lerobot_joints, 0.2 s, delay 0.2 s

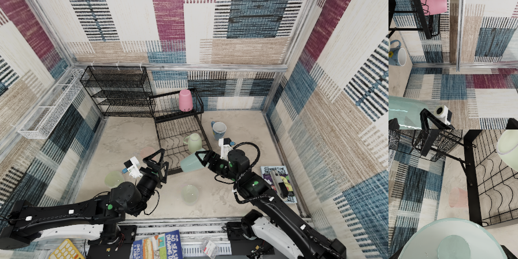R joints 33 46 38 -11 -14 59, 242 -103 246, 63 70 -33, 11 -50 -86, 77. L joints -79 53 41 14 -54 -89, 190 47 332, 90 -43 -1, 1 1 100, 93. Camera -116 -62 882, 63 -1 -78, -3 -100 -1
{"right_j1.pos": 32.9, "right_j2.pos": 46.0, "right_j3.pos": 37.7, "right_j4.pos": -11.3, "right_j5.pos": -14.4, "right_j6.pos": 59.4, "right_grip.pos": 83, "left_j1.pos": -79.2, "left_j2.pos": 53.4, "left_j3.pos": 40.9, "left_j4.pos": 13.7, "left_j5.pos": -53.9, "left_j6.pos": -89.2, "left_grip.pos": 100}

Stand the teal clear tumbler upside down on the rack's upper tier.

{"right_j1.pos": 42.3, "right_j2.pos": 50.3, "right_j3.pos": 40.0, "right_j4.pos": 10.1, "right_j5.pos": -3.8, "right_j6.pos": 88.2, "right_grip.pos": 39, "left_j1.pos": -79.2, "left_j2.pos": 53.4, "left_j3.pos": 41.2, "left_j4.pos": 13.1, "left_j5.pos": -53.8, "left_j6.pos": -89.1, "left_grip.pos": 100}
